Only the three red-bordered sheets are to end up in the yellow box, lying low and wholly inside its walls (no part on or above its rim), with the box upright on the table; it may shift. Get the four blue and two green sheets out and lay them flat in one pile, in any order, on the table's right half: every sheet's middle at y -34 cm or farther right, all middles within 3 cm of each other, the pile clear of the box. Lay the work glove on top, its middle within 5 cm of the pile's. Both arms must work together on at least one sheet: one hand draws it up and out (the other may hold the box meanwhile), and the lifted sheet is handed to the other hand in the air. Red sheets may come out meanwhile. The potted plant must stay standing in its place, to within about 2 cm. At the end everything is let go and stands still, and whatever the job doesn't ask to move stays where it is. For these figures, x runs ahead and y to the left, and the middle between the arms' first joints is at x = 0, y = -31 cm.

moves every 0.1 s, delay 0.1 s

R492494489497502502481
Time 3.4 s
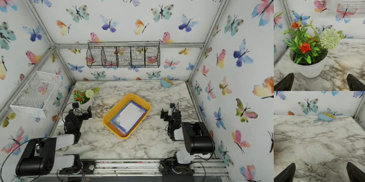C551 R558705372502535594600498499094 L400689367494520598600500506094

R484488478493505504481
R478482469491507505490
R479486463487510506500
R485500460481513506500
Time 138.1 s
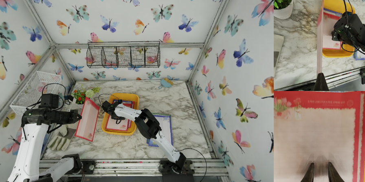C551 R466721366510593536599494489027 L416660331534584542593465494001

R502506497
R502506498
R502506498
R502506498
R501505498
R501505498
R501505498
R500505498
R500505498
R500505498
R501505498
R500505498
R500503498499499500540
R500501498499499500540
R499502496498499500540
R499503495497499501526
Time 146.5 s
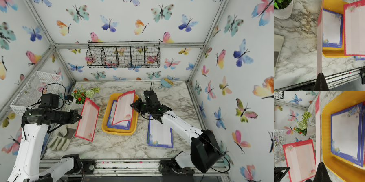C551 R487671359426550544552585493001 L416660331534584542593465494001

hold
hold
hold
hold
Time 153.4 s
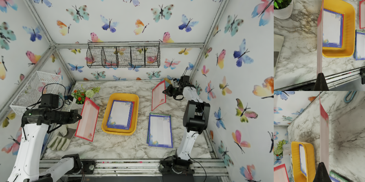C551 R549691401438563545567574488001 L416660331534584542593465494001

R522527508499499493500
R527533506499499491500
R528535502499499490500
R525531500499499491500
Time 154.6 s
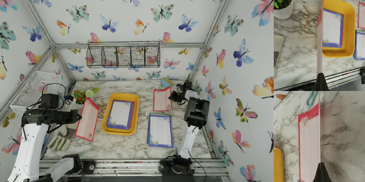C551 R566713403453576545581557489001 L416660331534584542593465494001

R505519494496500499500
R505518495497500499500
R504517495497500499500
R504517495496500499500
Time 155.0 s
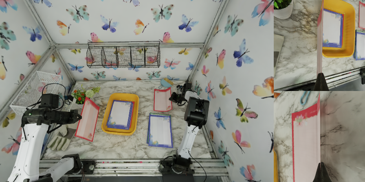C551 R567717403455577545583554489001 L416660331534584542593465494001

R503516495496500500500
R502513495496500500500
R501510495497500501500
R500509495496500501500
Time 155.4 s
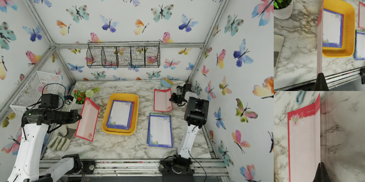C551 R568719403457578545584553489001 L416660331534584542593465494001

R500508495496500502500
R500508494496500502500
R500507495496500502500
R499504496497500502500
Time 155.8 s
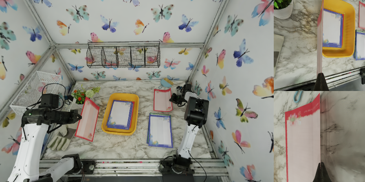C551 R569720403457579544584553488001 L416660331534584542593465494001

R498501497
R498499499
R499497501
R499497502
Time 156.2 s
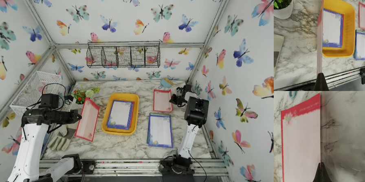C551 R569722401456580542584553487001 L416660331534584542593465494001

R499497502
R499497502
R499498502
R500498502
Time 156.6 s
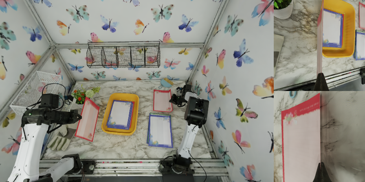C551 R568721401456579541583553487001 L416660331534584542593465494001

R500498502
R500499502
hold
hold
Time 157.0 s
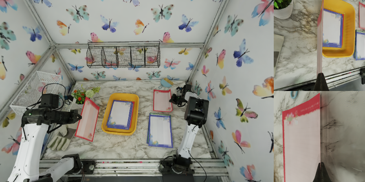C551 R568721401455579542583554487001 L416660331534584542593465494001

hold
R500500501501500499524
R500500501501500499524
R500500500500500499516
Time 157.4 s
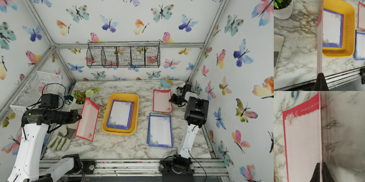C551 R568721402455579542583554487016 L416660331534584542593465494001

hold
hold
hold
R511492497
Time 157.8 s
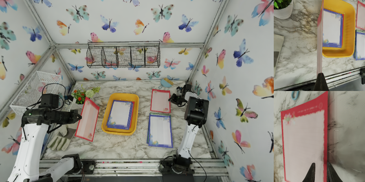C551 R568721402456579542583554488024 L416660331534584542593465494001

R521483496
R520461497499500495500
R515443497499500491500
R493435490498499487500
